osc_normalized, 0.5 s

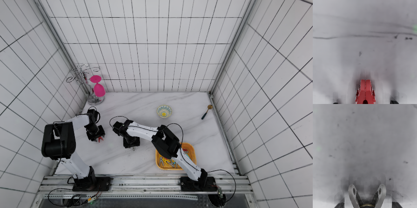R 225 91 18, -1 -1 -100, 17 -99 1, 47. L 284 336 16, -1 -1 -100, 56 -83 0, 46. Camera -134 -63 887, 64 0 -77, 0 -100 0

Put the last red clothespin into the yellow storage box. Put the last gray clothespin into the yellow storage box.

[0.000, 0.000, 0.000, -0.007, 0.005, 0.002, 0.97, 0.000, 0.000, 0.000, 0.000, 0.000, 0.000, 0.98]
